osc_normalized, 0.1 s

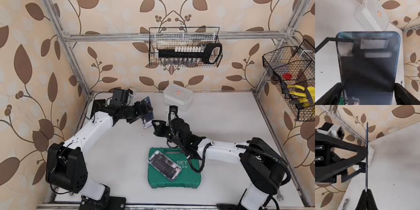R 317 94 201, 66 71 -25, 38 -59 -71, 2. L 371 144 206, 52 -54 -66, 4 -76 65, 77. Camera -176 18 893, 66 7 -75, 7 -100 -4

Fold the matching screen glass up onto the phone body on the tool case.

[-0.003, -0.003, -0.012, 0.000, 0.000, 0.000, 1.00, 0.000, 0.000, 0.000, 0.000, 0.000, 0.000, -0.99]
